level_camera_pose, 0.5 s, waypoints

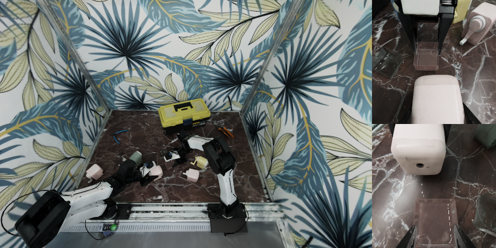R -69 863 362, -63 71 -32, -48 -4 87, 47. L -165 834 288, 73 57 39, 49 -3 -87, 53. Camera 896, 2 79 62, 100 -2 0
R483716341437571468452496587047 L459708322573557539549497413053

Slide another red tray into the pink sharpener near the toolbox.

R481717336437569465450499587041 L459709324574552543550500414047
